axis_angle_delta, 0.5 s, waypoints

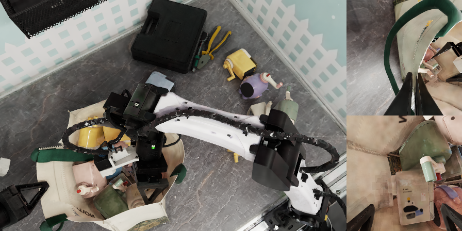R 263 17 143, -47 48 -74, 78 -16 -60, 94. L 367 210 187, 21 -76 -62, -22 -65 73, 4. Camera 160 1 820, 29 -18 -94, -53 -85 0

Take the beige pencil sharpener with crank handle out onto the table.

right position: -1.9 2.6 -3.6; rotation: -0.59 -0.80 -0.13 2.3; gripper: 9.5
left position: 0.0 0.0 0.0; rotation: -0.76 -0.21 -0.62 0.2; gripper: 0.0
